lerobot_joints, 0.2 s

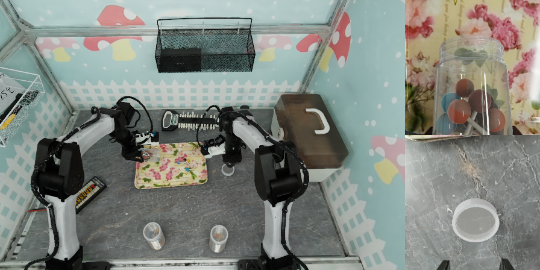R joints 16 117 94 -67 0 -74, 376 -204 78, 0 0 -100, 100 -3 0, 36. L joints -14 124 101 -61 17 68, 418 154 71, 3 -30 -95, -99 -14 1, 54. Camera -123 -80 864, 63 -2 -78, -2 -100 1
{"right_j1.pos": 15.6, "right_j2.pos": 117.1, "right_j3.pos": 94.3, "right_j4.pos": -67.2, "right_j5.pos": -0.1, "right_j6.pos": -73.9, "right_grip.pos": 38, "left_j1.pos": -13.9, "left_j2.pos": 123.5, "left_j3.pos": 101.1, "left_j4.pos": -61.2, "left_j5.pos": 16.7, "left_j6.pos": 67.9, "left_grip.pos": 58}

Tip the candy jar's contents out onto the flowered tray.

{"right_j1.pos": 15.6, "right_j2.pos": 117.1, "right_j3.pos": 94.3, "right_j4.pos": -67.2, "right_j5.pos": -0.1, "right_j6.pos": -73.9, "right_grip.pos": 37, "left_j1.pos": -14.8, "left_j2.pos": 124.8, "left_j3.pos": 104.1, "left_j4.pos": -67.5, "left_j5.pos": 10.4, "left_j6.pos": 67.8, "left_grip.pos": 15}
